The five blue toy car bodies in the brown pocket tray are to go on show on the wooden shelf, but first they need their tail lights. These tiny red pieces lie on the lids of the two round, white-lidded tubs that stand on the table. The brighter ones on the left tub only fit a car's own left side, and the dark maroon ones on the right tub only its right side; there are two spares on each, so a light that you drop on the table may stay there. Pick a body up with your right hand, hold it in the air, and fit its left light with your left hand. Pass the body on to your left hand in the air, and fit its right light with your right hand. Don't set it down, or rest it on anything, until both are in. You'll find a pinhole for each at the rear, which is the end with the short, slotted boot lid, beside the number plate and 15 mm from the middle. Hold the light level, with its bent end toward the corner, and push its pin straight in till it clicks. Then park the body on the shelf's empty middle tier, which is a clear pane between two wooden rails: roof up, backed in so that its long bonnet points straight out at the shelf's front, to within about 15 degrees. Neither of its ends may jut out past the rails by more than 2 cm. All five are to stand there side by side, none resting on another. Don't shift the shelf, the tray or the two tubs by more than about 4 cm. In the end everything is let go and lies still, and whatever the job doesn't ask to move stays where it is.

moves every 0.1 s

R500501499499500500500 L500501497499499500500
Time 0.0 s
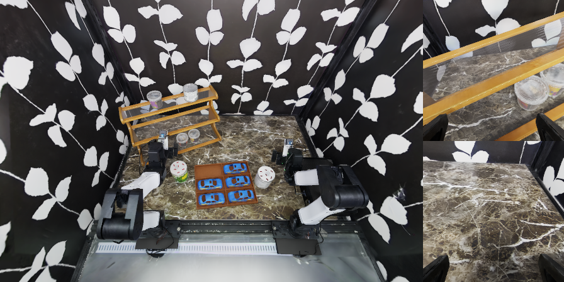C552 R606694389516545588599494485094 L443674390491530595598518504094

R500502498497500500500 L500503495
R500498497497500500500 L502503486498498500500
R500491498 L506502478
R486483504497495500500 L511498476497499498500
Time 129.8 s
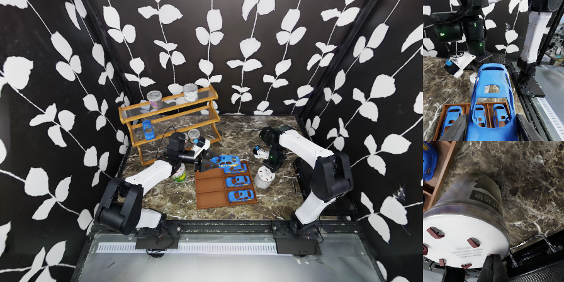C552 R579689355513598483577500564002 L513656350599509494495484401050

R501487498502499501500
R486482504505492514500
R470478511509484527500
R455473517518471543500
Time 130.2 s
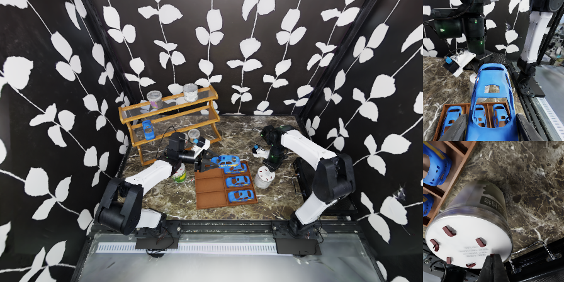C552 R575687356503599487572507569002 L513656350599509494495484401050

R445470521526462554500
R444467519534455556500
R444463518540452555500
R447457516548451551500
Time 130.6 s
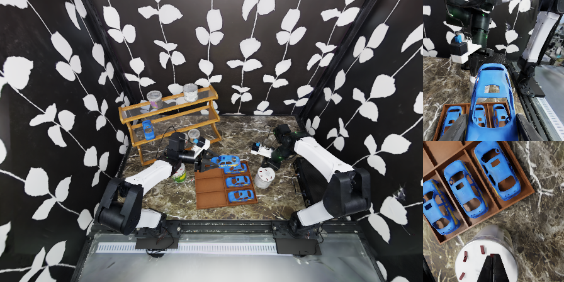C552 R564681358456590505538514592002 L513656350599509494495484401050

R451450514554451548500
R457442509561453544500
R463436505566455541500
R472431497571457538500
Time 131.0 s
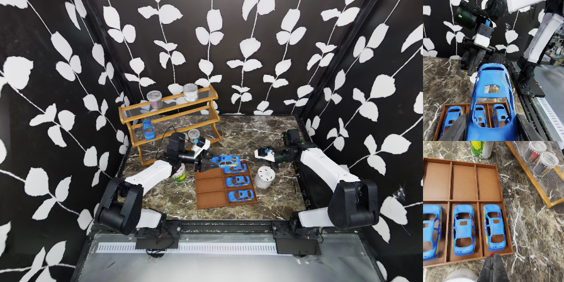C552 R555672359421559516501474597002 L513656350599509494495484401050

R479427491575459536500
R486428483578461532500
R491430475580463529500
R485448474565469521500
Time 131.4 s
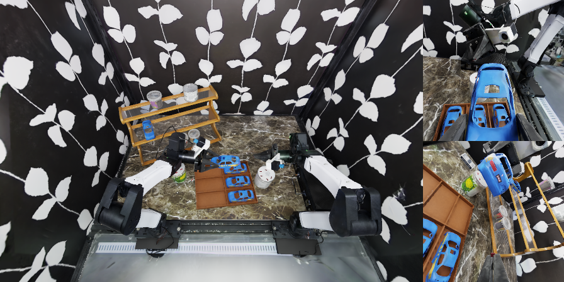C552 R553658355404523513489419557002 L513656350599509494495484401050

R478466476550475513500
R470479481532480506500
R464485485520483501500
R469487491513487500500
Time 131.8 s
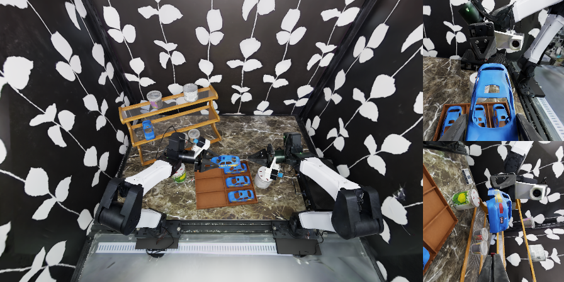C552 R544656348401515498485406530002 L513656350599509494495484401050

R476489498509492499500
R485489501508495500500
R490488501507497500500
R494488502506498501500
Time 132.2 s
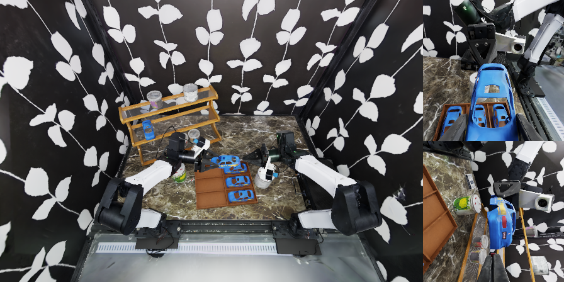C552 R540656348402518494482405526002 L513656350599509494495484401050

R496487502506498502500
R497488501505498502500
R497488501505498502500
R497488500504498502500
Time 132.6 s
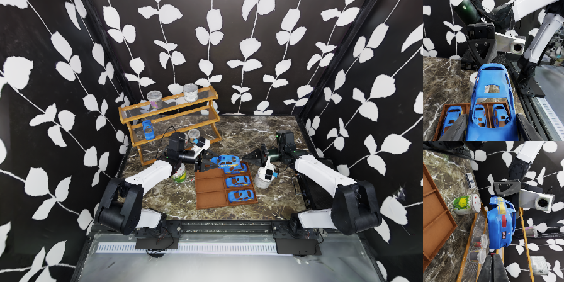C552 R540656348402518494482405525002 L513656350599509494495484401050

R497488500504498502500
R498489500504498502500
R499492499503498501500
R499495498
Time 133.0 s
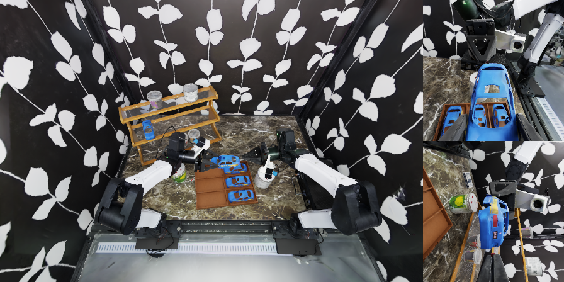C552 R539654349402517494482404522002 L513656350599509494495484401050

R500497497
R500498497
R500499498
R501499498
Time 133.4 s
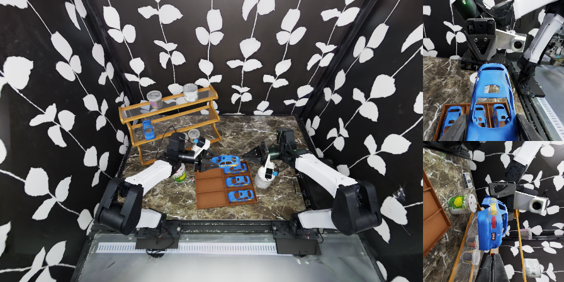C552 R539653349402517494482404521002 L513656350599509494495484401050

hold
hold
hold
hold
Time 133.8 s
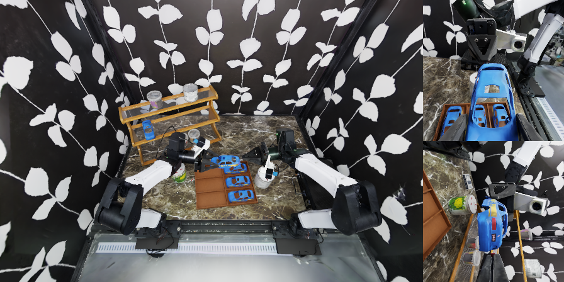C552 R539654348402516493482404522002 L513656350599509494495484401050

hold
R500499501
R500499503501501500500
R500499503
R500499502
R497500502
R494500503
R495501502
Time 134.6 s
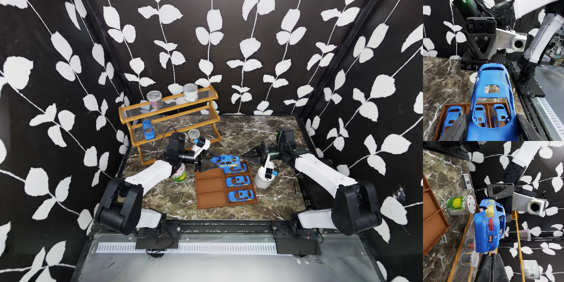C552 R538653348402516493483404520002 L513656350599509494495484401050

R497503502
R499504502
R499504502
R495504503
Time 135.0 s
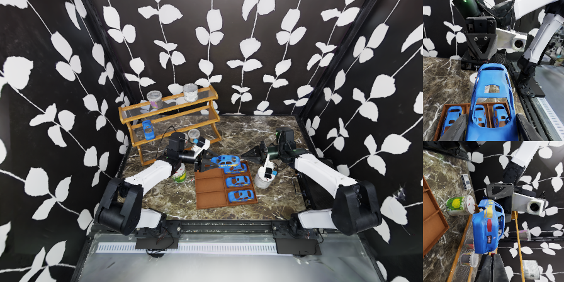C552 R538652349401516493483404521002 L513656350599509494496484401050

R492504505501503499500
R488505504
R487505502
R488503500500500500500
